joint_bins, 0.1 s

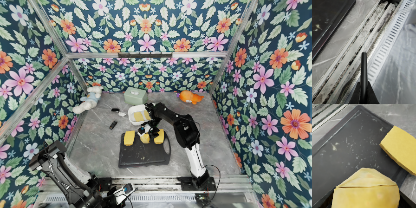R joints 35 124 99 -70 -38 -101, 266 6 79, -43 47 -77, 73 68 1, 82. L joints -133 64 36 -47 -39 -68, -58 85 92, 32 -57 -76, -87 -50 1, 9. Camera -112 -63 889, 63 0 -78, -1 -100 -1

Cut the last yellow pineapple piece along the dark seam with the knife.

128 128 128 128 128 128 223 128 128 128 128 128 128 1
